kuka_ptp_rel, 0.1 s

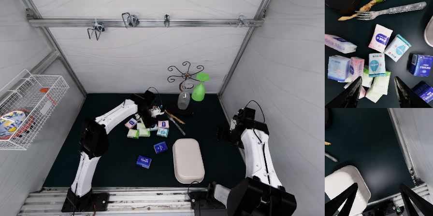R joints -24 72 63 -63 -1 0, 243 -410 166, 26 -11 -96, -41 -91 -1, 89. L joints -35 131 120 -64 6 30, 407 4 101, 13 -22 -97, -91 -41 -3, 67. Camera -55 -60 793, 64 -1 -77, -2 -100 0

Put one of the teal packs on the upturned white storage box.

L: PTP_REL {A1 -0.10, A2 2.74, A3 2.22, A4 -0.53, A5 -0.36, A6 -1.01}
L: GRIP(68.4)
